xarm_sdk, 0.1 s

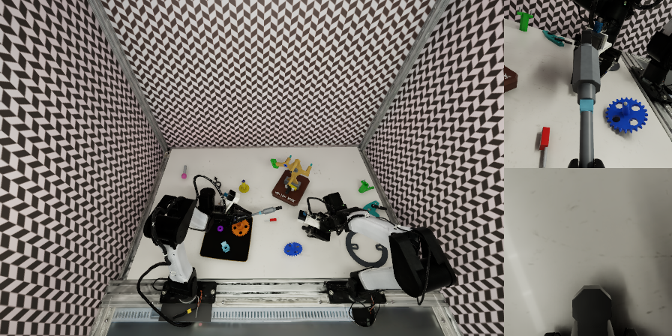R 226 -181 17, 14 42 -90, 94 -33 -1, 37. L 260 84 103, -7 -100 -6, -95 5 32, 9. Camera -120 56 881, 63 1 -78, 0 -100 -2
right.set_servo_cartesian([225.5, -180.9, 17.2, -179.3, -26.5, 70.2])
right.set_gripper_position(347)
left.set_servo_cartesian([259.7, 84.2, 102.7, 101.3, -71.0, -14.7])
left.set_gripper_position(79)

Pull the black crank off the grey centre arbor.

right.set_servo_cartesian([226.6, -181.1, 20.7, -179.7, -26.7, 70.5])
right.set_gripper_position(348)
left.set_servo_cartesian([262.6, 82.9, 103.1, 102.0, -70.6, -15.1])
left.set_gripper_position(0)
